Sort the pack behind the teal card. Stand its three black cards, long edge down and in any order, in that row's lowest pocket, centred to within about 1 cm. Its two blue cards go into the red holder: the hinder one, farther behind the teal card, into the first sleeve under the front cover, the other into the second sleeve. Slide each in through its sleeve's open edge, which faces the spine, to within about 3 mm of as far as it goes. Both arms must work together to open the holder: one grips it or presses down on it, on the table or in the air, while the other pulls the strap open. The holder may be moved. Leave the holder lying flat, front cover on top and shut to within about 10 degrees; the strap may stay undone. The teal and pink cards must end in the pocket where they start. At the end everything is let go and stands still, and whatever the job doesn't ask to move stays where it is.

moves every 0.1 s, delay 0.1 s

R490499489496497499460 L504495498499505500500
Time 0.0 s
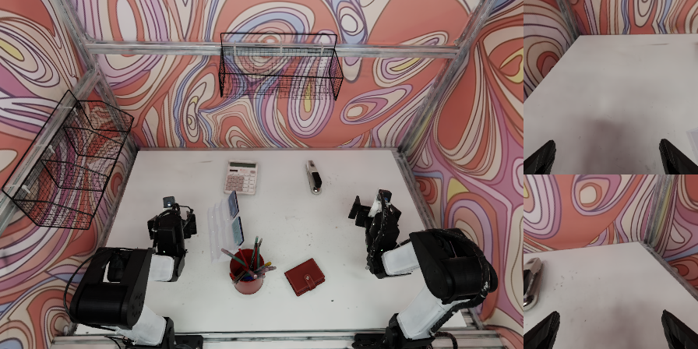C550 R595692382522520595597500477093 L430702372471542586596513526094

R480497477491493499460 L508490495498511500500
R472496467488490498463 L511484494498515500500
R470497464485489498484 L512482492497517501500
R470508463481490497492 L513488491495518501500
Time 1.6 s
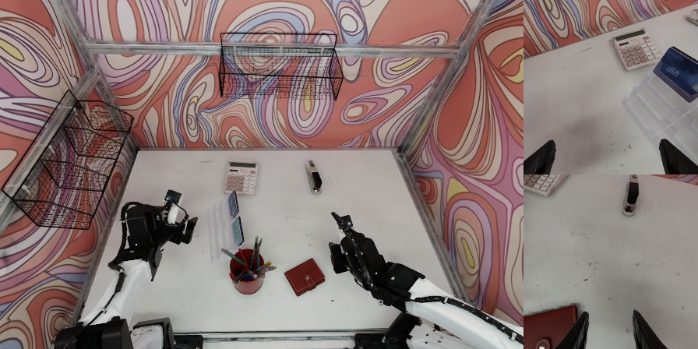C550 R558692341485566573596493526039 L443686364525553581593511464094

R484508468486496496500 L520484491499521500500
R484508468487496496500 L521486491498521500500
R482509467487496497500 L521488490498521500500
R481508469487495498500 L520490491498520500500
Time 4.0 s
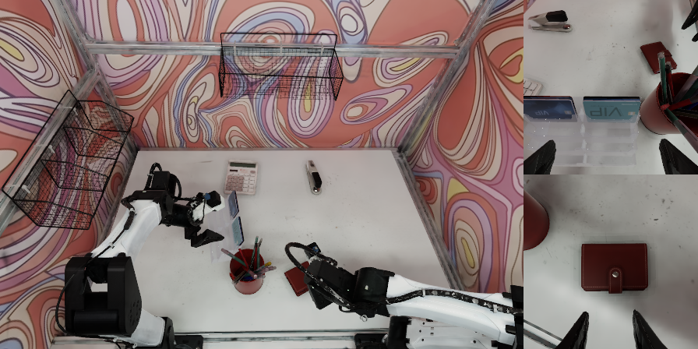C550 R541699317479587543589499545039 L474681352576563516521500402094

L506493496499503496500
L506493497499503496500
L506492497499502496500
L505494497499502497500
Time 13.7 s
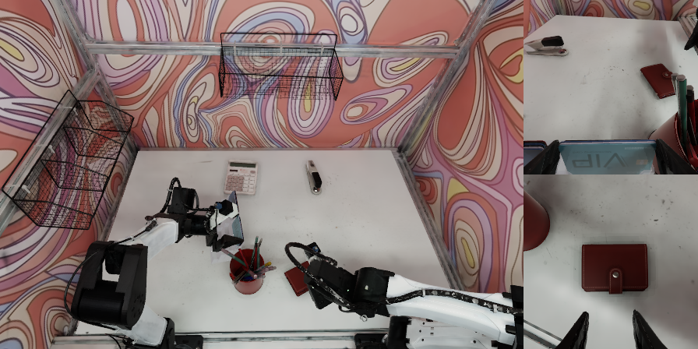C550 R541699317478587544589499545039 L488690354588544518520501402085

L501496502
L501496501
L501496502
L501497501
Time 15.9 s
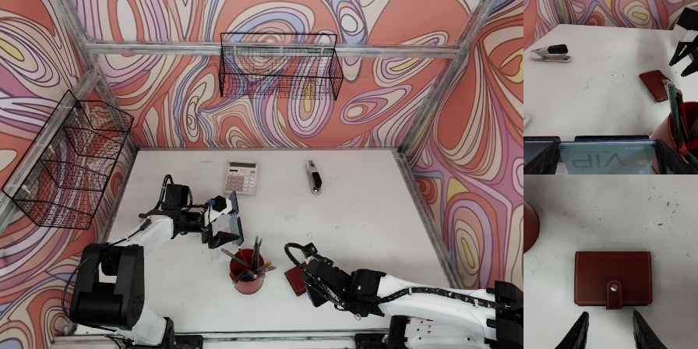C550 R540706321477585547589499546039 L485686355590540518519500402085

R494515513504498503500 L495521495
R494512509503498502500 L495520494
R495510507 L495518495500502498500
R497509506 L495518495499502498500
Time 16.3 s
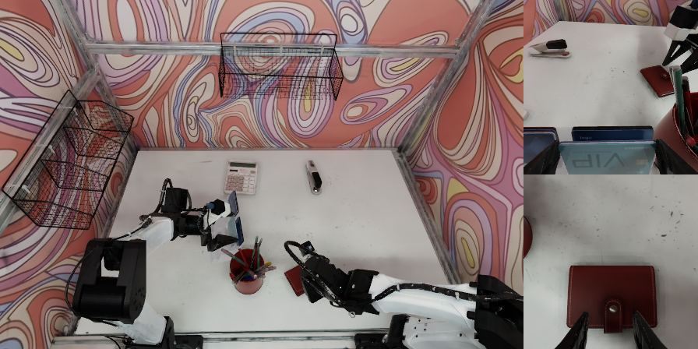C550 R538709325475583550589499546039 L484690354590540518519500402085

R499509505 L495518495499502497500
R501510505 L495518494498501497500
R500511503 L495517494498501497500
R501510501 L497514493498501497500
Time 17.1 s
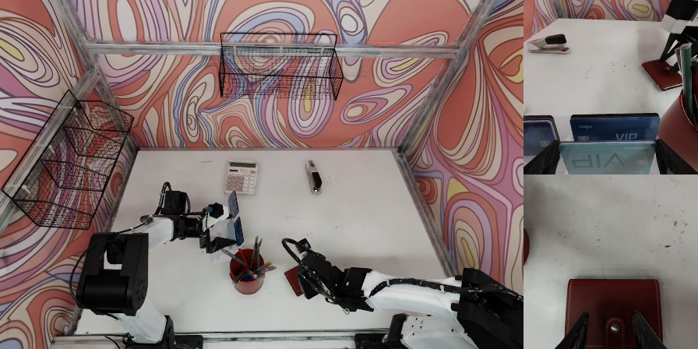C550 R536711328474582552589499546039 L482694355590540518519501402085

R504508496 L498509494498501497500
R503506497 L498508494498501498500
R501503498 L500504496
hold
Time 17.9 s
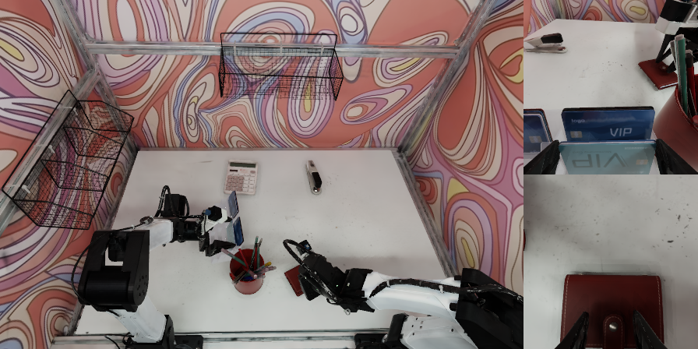C550 R537713327474583550588499547039 L482696353591538516518500402085

R501504500
R501507500
R501508500
R500507501
R499506501500501501500
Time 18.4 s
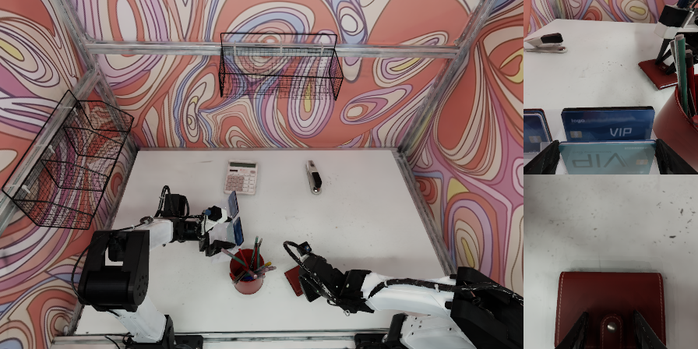C550 R537715327475583550588499547039 L482696353591538516518500402085

R500500500500500500500
R500500500
R501499500
R501498499
R501497499
R502497499
R502497498
R502497498
R502497498500500500495
R501497499500500500495
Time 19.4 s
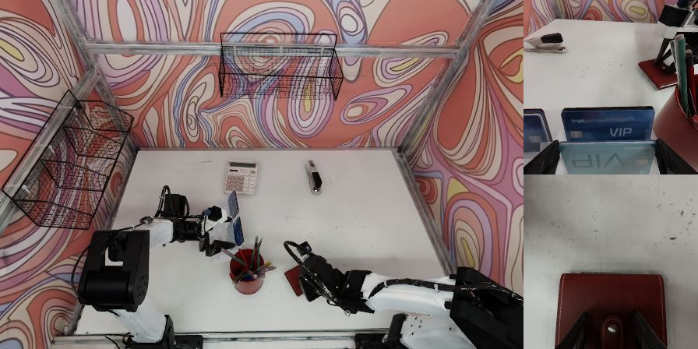C550 R537715327474583550588499547038 L482696353591538516518500402085

R501498499500500500490
R501498499500500500490
R500499499500500500490
R500499500500500500490
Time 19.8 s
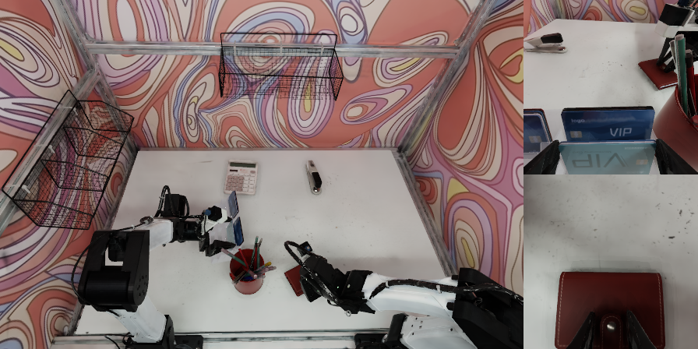C550 R537714327474583550588499547025 L482696353591538516518500402085

R499499500500500500490
R500500501500500500490
R499499500500500500495
R500500500500500500495
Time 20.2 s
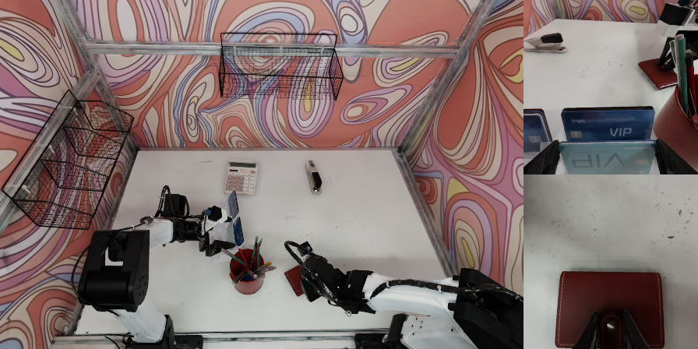C550 R537714327474583550588499547020 L482696353591538516518500402085

R499500500500500500495
R500499501500500500505
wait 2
R503500512500493500500 L499501500500500500514
R507500523500486500500 L499501500500500500509
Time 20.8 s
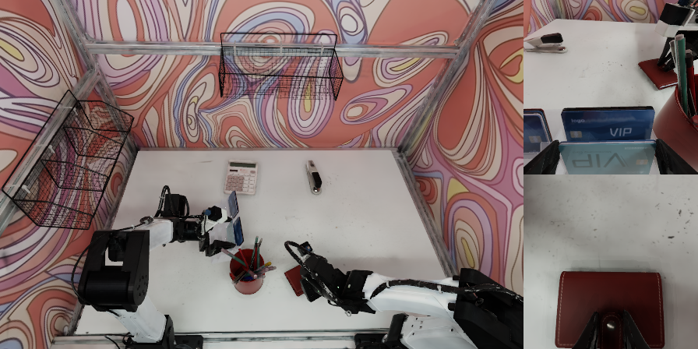C550 R538714327474583549588499548020 L482696353591538516518500402086

R510499533501480500500 L500501500499500500506
R508499533501475500500
R503500530501472501500 L497486501498499500500
R499499530502470501500 L494470501497499500500
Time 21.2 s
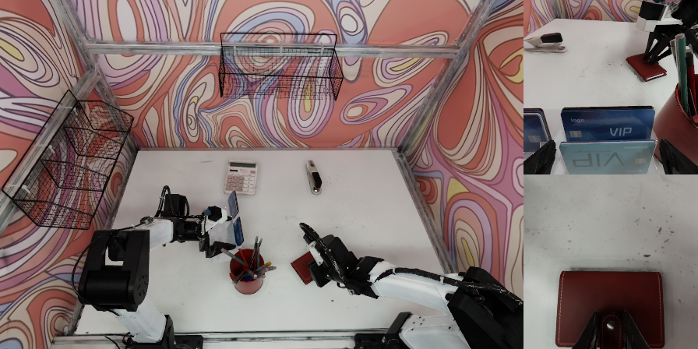C550 R543714336470584546584500555020 L482696353591538516518499402093

R496499522502475501500 L494467502
R496499518503478501500 L500461509496498502500
R496500514503481501500 L506466510491498503500
R498501514502484501500 L510470511487498504500
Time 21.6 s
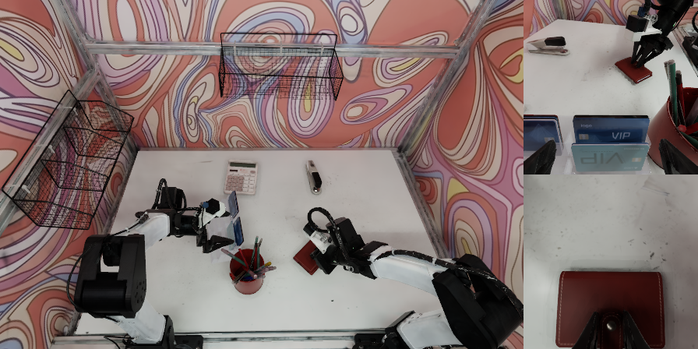C550 R545714345460584537569500572020 L481689354591539516519495402093

R498501511502489501500 L509477507488498503500
R497501506501493501500 L508484504487498503500
R497501503501495500500 L506489503487497503500
R497502502500497500500 L507488505489497502500
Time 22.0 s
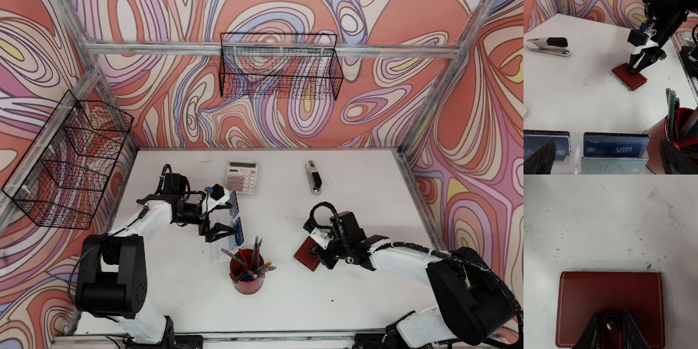C550 R545714347456583535562500579020 L483682357589543513521486403093

R497502502 L507489505491498502500
R498502501 L506490505492498502500
R498502501 L506490506493498502500
R499502501 L506489506493498502500
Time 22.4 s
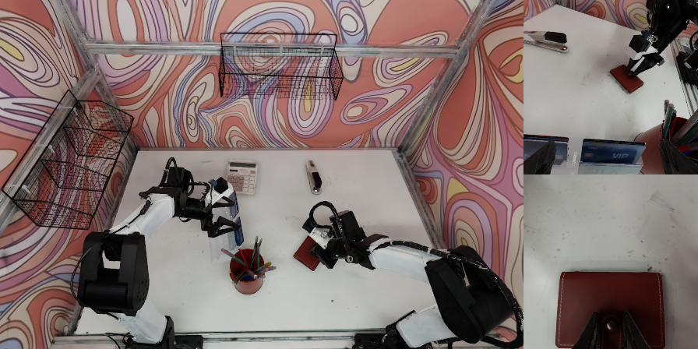C550 R545714348456583534561500580020 L485680358588546510522478405093

R499502500 L506489506494498502500
L504491505496499501500
L503493503
L502495502
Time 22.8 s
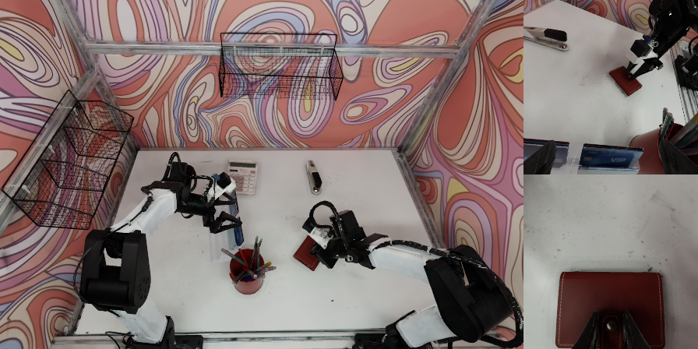C550 R545714348455583533560500580020 L486678360587548509524473407093

L502495503
L502494503
L502494503
L502495503
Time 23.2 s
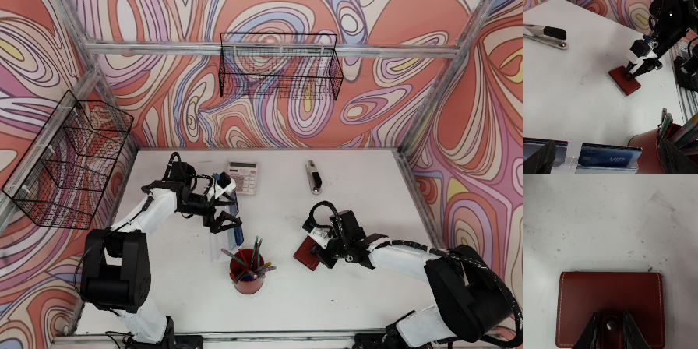C550 R545714348455583533560500580020 L486678360587548509524472407093

L501497502
hold
hold
hold
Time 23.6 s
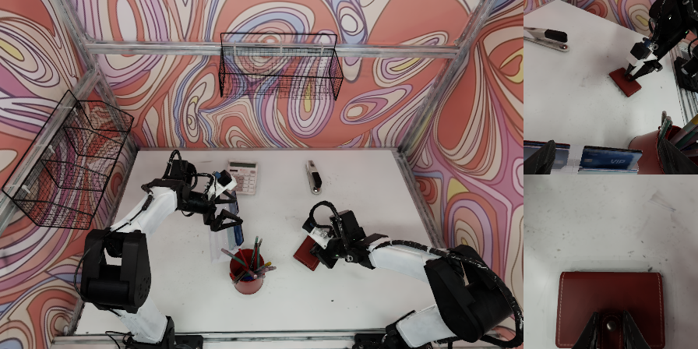C550 R545715348455583533560500580020 L487677360587548509524472407093

hold
L510501497492499502460
L520501494484497504460
L529502492478496505460
L529503491474494506460
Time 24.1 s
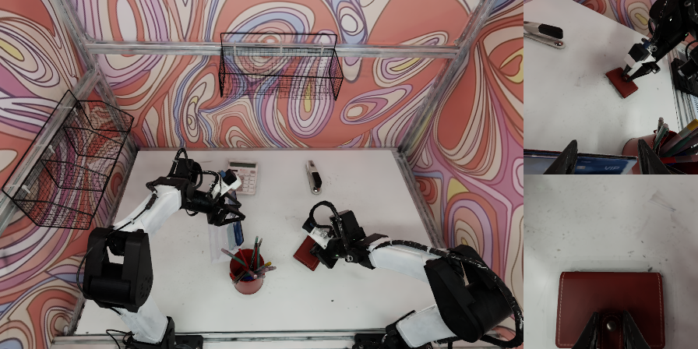C550 R545715348455583533560500580020 L491677359586550505525466409050

L527505492472493507460
L526506492471492507475
L526505491471492507493
L527505490471492508500
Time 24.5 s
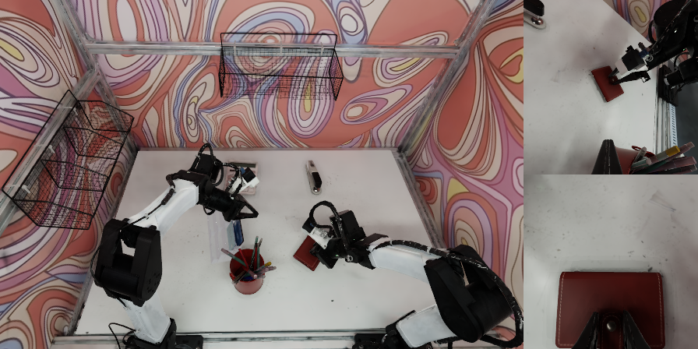C550 R545715348455583533560500580020 L502677357583555494530446422000

L527505490471492508500
L527505490471492508500
L526508490471492508500
L526511490471492508500
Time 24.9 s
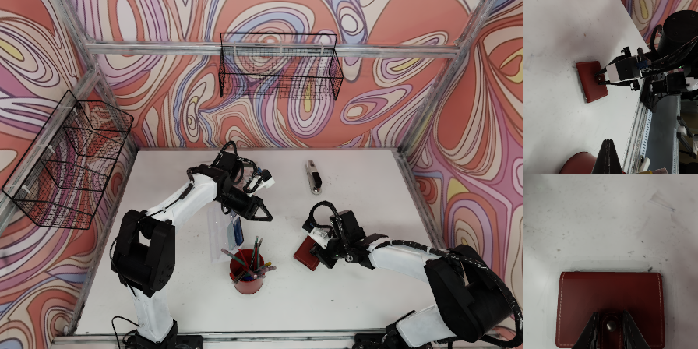C550 R545715348455583533560500580020 L512678354579558483539429440000

L527516489471492508500
L527521489471492508500
L526527489473493507500
L525531491475493505500
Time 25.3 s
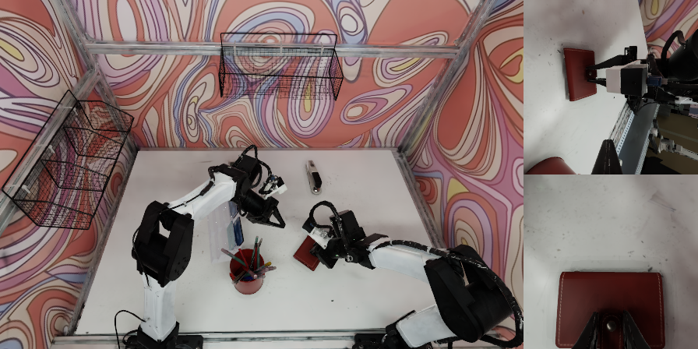C550 R545715348455583533560500580020 L520683351576559473547421461000

L521527493480494503500
L521528496484495501500
L522528497486495500500
L519525497489496499500
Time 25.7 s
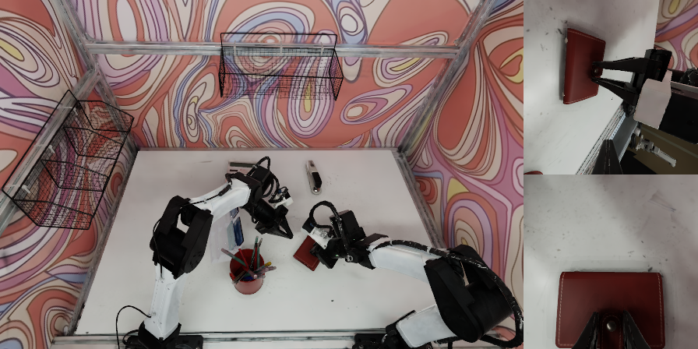C550 R545715348455583533560500580020 L527695348573558463556419484000

L518525497492497498500
L515523497495498498500
L513522496496499498500
L509518496497500498500
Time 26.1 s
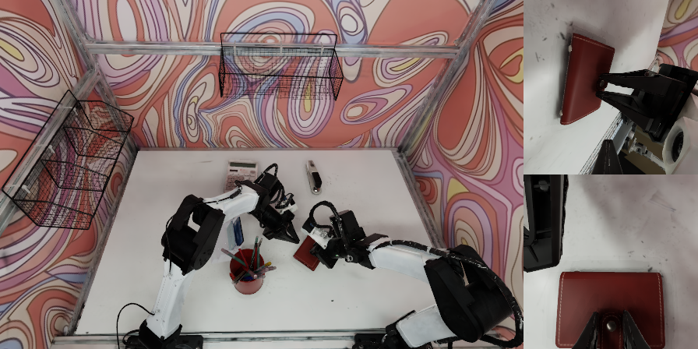C550 R545715348455583533560500580020 L533702347573556461557418491000

L507516496497500498500
L505515496498500498500
L504515495
L504515494
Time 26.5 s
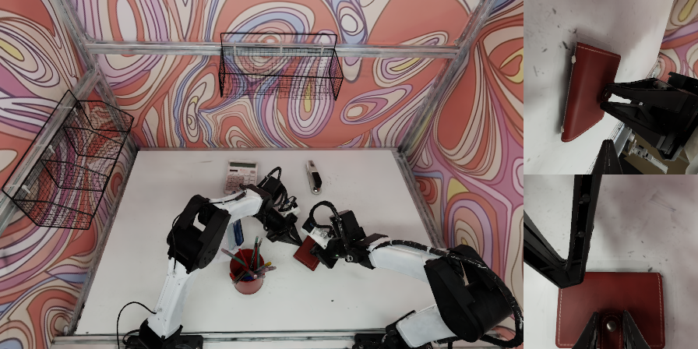C550 R545715348455583533560500580020 L535706348574555461557418491000

L504514494
L504514495
L503514495
L502513495
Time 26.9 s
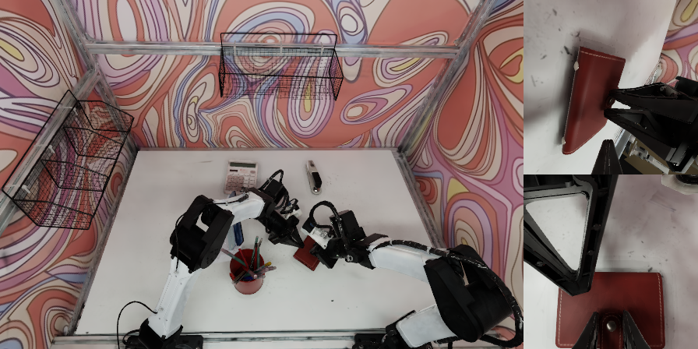C550 R545715348455583533560500580020 L537709347574555461557418491000

L500510494
L499507494
L499506495
L499506495
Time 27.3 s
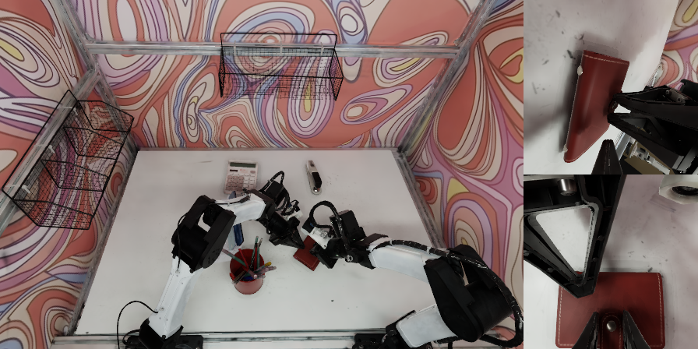C550 R545715348455583533560500580020 L538711347574555461556418491000

L499506495
L499505495
L499503496
hold
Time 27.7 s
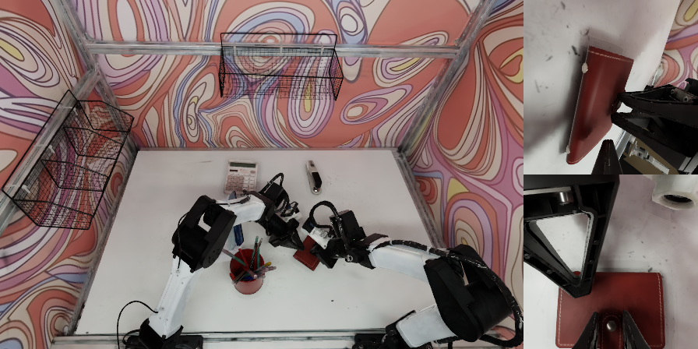C550 R545715348455583533560500580020 L537712346574554460556418492000

hold
hold
hold
hold
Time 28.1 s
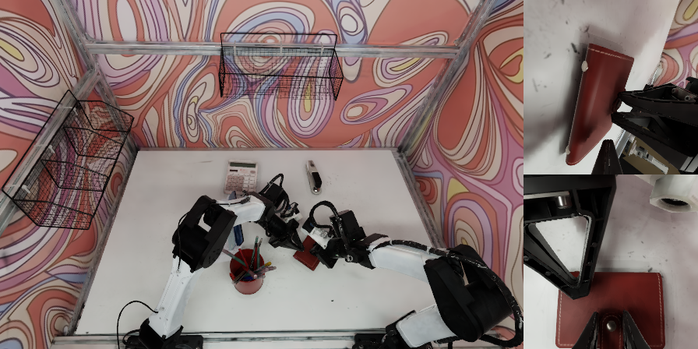C550 R545715348455583533560500580020 L537712346574554460556417493000

L505502495500499500500
L510505489501498501500
L513507487
L514505492503498501500
L507509500504497503500
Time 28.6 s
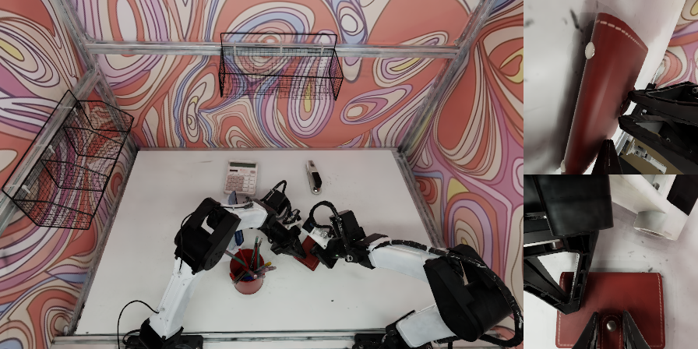C550 R545715348455583533560500580020 L539715341574553458556417495000

L500516501504497507500
L496521500504497510500
L495520500504498510500
L494524499504498511500
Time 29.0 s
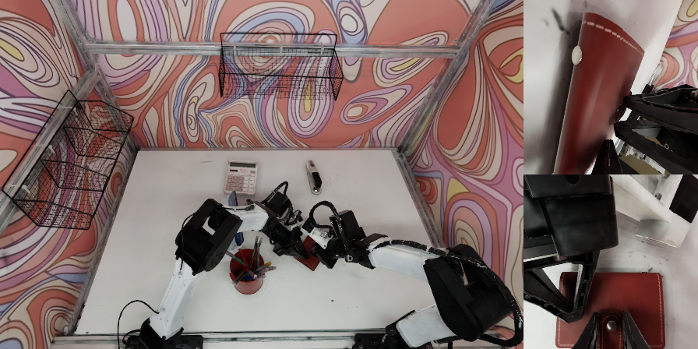C550 R545715348455583533560500580020 L541715341575551459555416496000

L492528499504498512500
L491531498504497513500
L490533498504497514500
L489536497504497516500
L488539497504497517500
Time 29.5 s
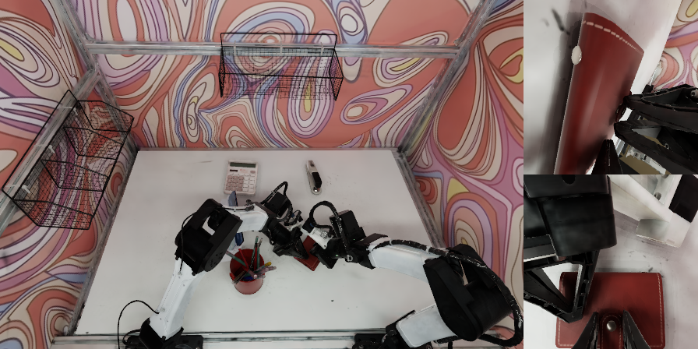C550 R545715348455583533560500580020 L541716341576551459554416496000

L487541497504497518500
L487541496504497518500
L487541496504497518500
L487541497504497518500
L487541497504497518500
L487541497503497518500
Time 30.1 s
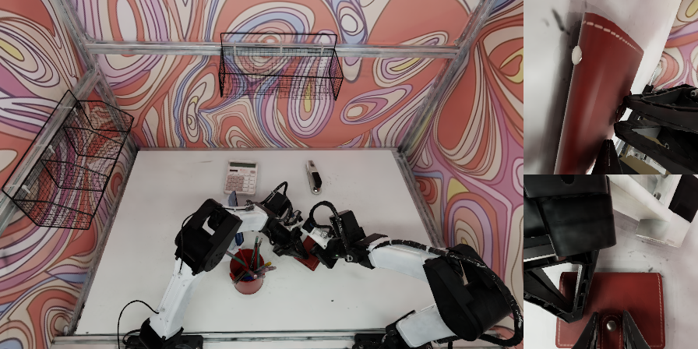C550 R545715348455583533560500580020 L541716341576551459554416496000

L487541497504497518500
L487541497504497518500
L487541497504497518500
L487541497504497518500
R500495500503500504490 L487541496503497518500
R500490500506500508490 L487541497504497518500
R499486500508500511490 L487541496504497518500
R498482499509500512490 L487541497503497518500
R497483500507499509490 L487542496503497518500
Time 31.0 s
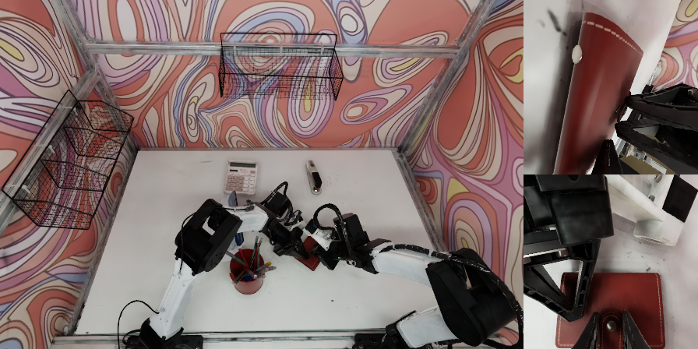C550 R545714348451579538561500579020 L541715341576551460554416495000

R495484501505499507490 L486541497503497519500
R494486501504498505490 L486542497503497519500
R494487501503498504490 L486542497503497519500
R494487501503498504490 L486542497503497519500
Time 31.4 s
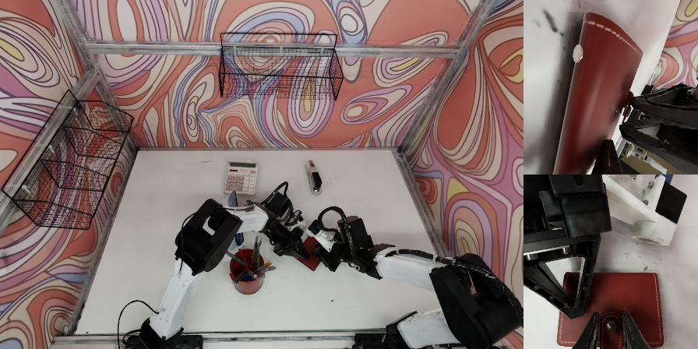C550 R546713347449576540562500578020 L541715341576551460554416495000

R495487501503498504490 L486542497503497519500
R495488502503498504490 L486542497503497519500
R494488502503498504490 L486542497503497519500
R493490502503497504490 L485542497503497519500
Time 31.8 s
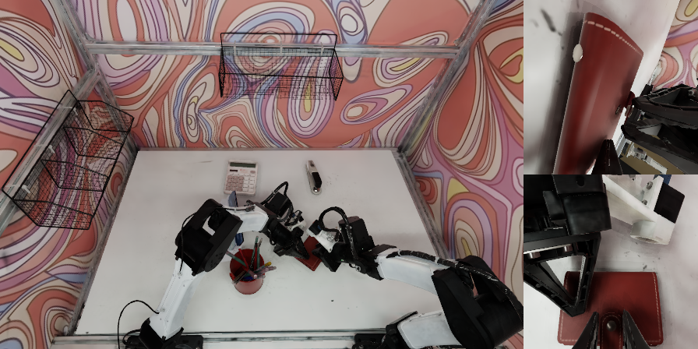C550 R546713347449576541562500578020 L541715341576551460554416495000

R493491502502497503490 L485542497503497519500
R494492503502498503490 L485543497503497519500
R494493503502498503490 L485543497502497519500
R495493503502498503490 L485543497502497519500
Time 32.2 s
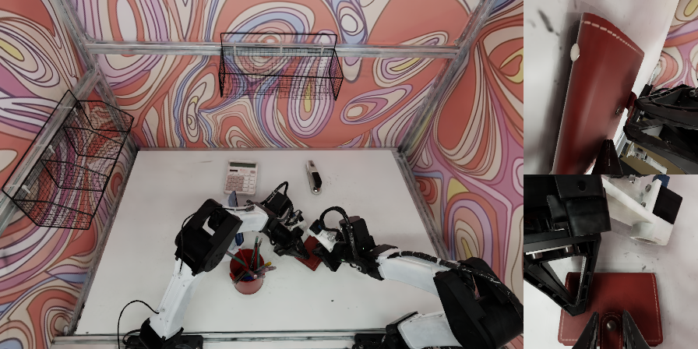C550 R546712347449575541562500578020 L541715341576551460553416495000

R495493503502498503490 L485543497503496519500
R495494503502499502490 L485543497502496519500
R495494503 L485543497502496519500
R495495503 L485543497503497519500
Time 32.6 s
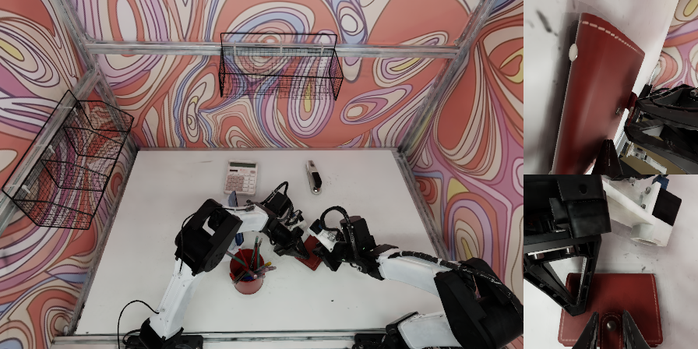C550 R546712347448575541562500578020 L541715341576551460553416495000

R495495503 L485543497503497519500
R499497500502499503508 L487538498503497517508
R504500497503499503500 L489533499503497515500
R509499493503499504500 L489533498503497515500
R514501488504499504500 L489534498502497516500
R518503485504500505500 L489535498502497516500
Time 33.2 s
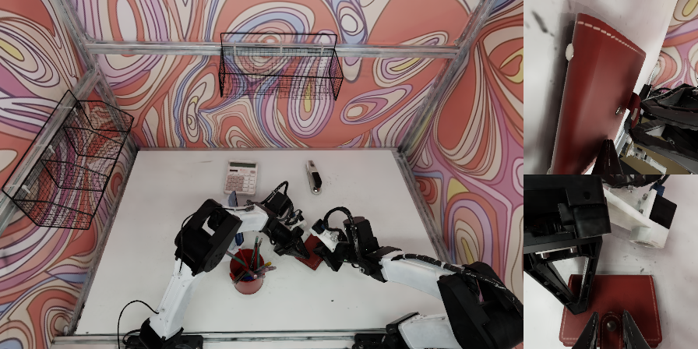C550 R547710347444571543562501579021 L542715341576550460553415495000

R519507484504500504500 L488535498503497516500
R518510484502500503500 L488536499503497517500
R516514484500500502500 L488536499503497517500
R516517484 L487536499502497517500
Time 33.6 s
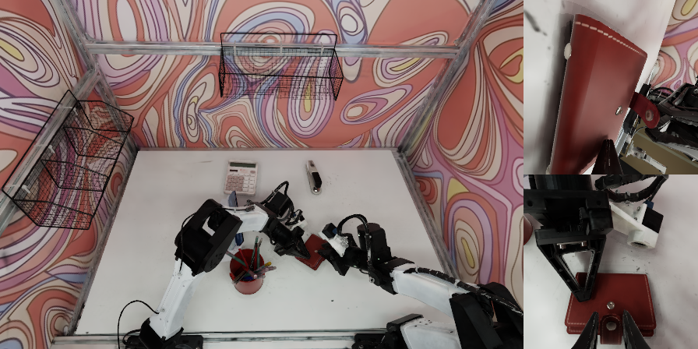C550 R550706344438562548560500580021 L542714340577550459552415494000

R516520484498501499500 L487536499502496517500
R516521484497501498500 L487536500503496517500
R517523484496502498500 L487536500503496517500
R517524484496502498500 L486536500502496517500
